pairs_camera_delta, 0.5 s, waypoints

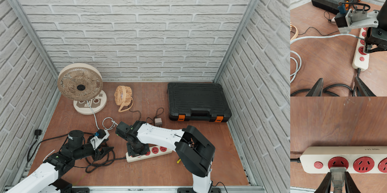R -33 291 826, 0 63 78, 98 -17 13, 20. L -179 236 796, 71 -3 71, 56 63 -54, 49. Camera 881, 0 -63 -78

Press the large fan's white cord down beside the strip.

R: position x=+2 y=+10 z=+10 rotation rx=-1.5 ry=+1.6 rz=-1.3 grip=-20 | L: rotation rx=-0.1 ry=+0.1 rz=+0.0 grip=+1
